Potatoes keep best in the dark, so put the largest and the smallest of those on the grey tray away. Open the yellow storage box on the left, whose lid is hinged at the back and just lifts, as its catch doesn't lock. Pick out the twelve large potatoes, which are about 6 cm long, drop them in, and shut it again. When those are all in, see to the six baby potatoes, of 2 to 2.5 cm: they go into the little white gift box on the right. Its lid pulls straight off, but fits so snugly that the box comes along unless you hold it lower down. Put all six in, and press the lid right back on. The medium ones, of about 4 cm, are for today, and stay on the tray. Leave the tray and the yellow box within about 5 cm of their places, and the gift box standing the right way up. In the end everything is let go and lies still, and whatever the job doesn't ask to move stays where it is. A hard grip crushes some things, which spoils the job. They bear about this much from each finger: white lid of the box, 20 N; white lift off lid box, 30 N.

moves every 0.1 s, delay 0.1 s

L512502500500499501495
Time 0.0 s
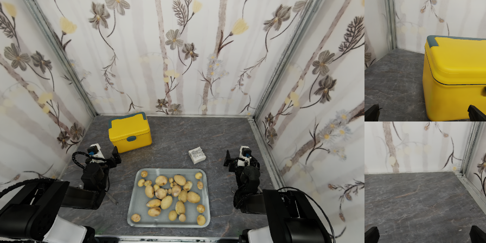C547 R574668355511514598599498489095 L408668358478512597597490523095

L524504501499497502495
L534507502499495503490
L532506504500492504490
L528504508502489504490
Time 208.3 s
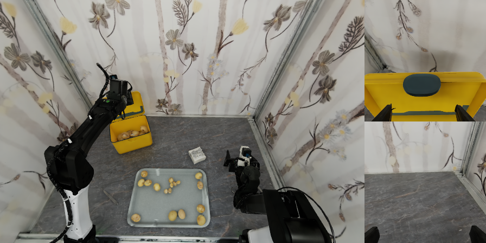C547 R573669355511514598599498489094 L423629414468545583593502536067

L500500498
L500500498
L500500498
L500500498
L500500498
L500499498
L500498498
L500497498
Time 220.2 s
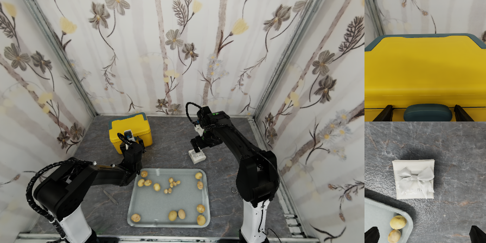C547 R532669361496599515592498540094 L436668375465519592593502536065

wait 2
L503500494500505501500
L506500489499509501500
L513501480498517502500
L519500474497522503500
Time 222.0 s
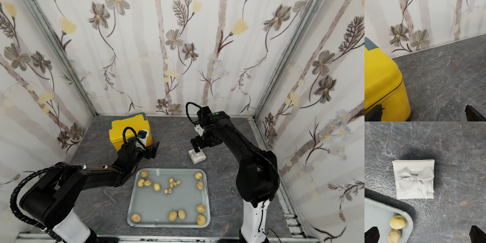C547 R532669361496599515592498540094 L466668373541527587590506456089

L543520492494532505500
L542521490494531505500
R494510504496499499500 L541522487494531505500
R488519508493499498500 L540523485494531505500
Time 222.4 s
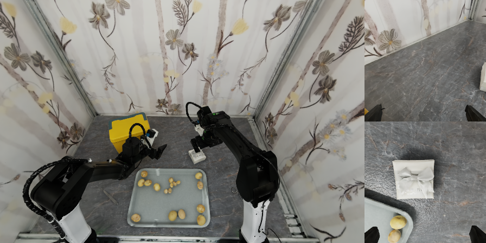C547 R532669361496599515592498540094 L478671373562531572574507434089

R483530512489499497500 L540523483494532504500
R481544511486499495500 L539524482493532504500
R486553505486500495500 L538524480493532504500
R490553500489501496500 L538524479493532504500
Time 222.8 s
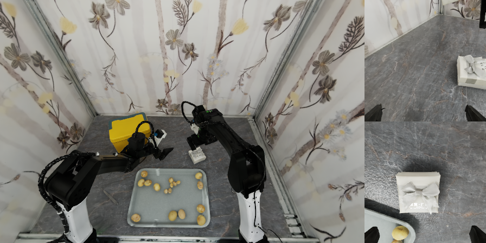C547 R527675366497599510591498542094 L487674372576535555557506418089

R495547498493501498500 L537525477493532504500
R497543499495501499500 L535525476493530504500
R498537500496501499500 L527522475493524503500
R497531501497501499500 L524521475493522503500
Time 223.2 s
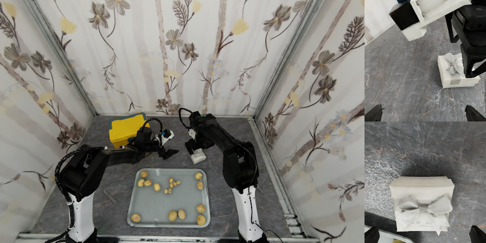C547 R526685365499600505591499542094 L497678372586538534535506406089

R497527500497501499500 L520519477493520503500
R498526499496501499500 L520518481494519502500
R498525498496500499500 L517518480494517502500
R499524497496500499500 L513517480494514502500
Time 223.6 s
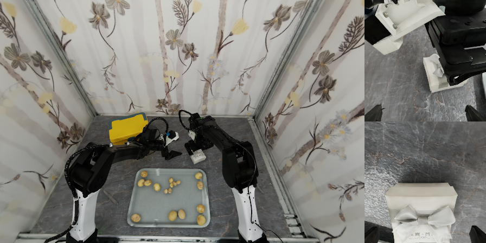C547 R526688366499600506591498542094 L502680370589540520520505402089

R499523496495500499495 L512516480494513502500
R499520496495500499495 L512515482494513501500
R499519497495500499495 L513514483494513501500
R499519497495500499495 L513515483494513501500
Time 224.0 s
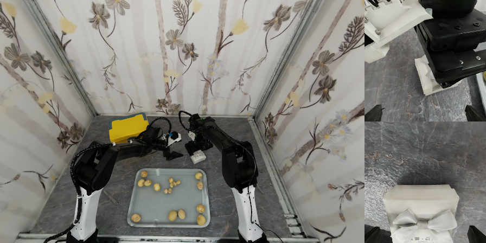C547 R526689366499600506591498542090 L505681368590542512512504401089

R499519497495500499495 L510514482494511501500
R498516497496500499495 L507513482494509500500
R498508499498500500495 L505512483494507500500
R498500500500500500495 L504511485495506500500
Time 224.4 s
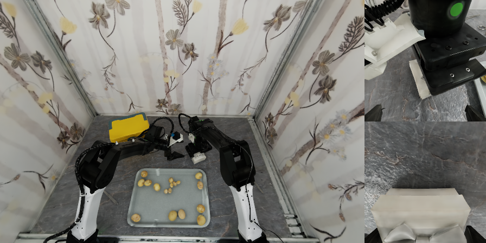C547 R526695365500600501591499542082 L507682367590542507506503400089

R498497501501500500495 L504511486495505500500
R499497501501501500495 L505510486495505500500
R499497502501501500495 L504509488496504500500
R500497502501501500495 L502506492497503500500
